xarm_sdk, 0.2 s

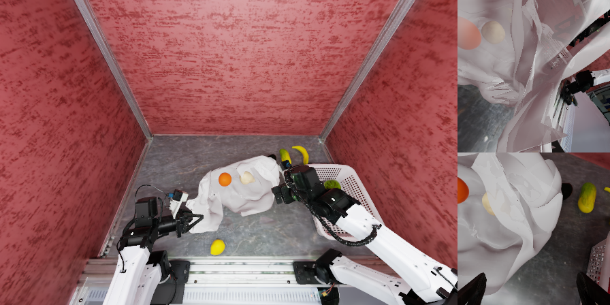R 278 -172 185, 64 16 -75, 37 -92 12, 90. L 160 165 161, 33 -90 -28, -62 -43 65, 14. Camera -51 57 799, 63 0 -77, 0 -100 1
right.set_servo_cartesian([277.8, -171.8, 185.3, 171.2, -40.5, 27.9])
right.set_gripper_position(845)
left.set_servo_cartesian([159.6, 164.7, 160.5, 113.5, -44.5, 2.9])
left.set_gripper_position(135)

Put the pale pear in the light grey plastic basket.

right.set_servo_cartesian([274.6, -133.5, 183.8, 169.1, -44.4, 29.8])
right.set_gripper_position(849)
left.set_servo_cartesian([159.5, 164.6, 160.5, 113.5, -44.5, 2.9])
left.set_gripper_position(0)
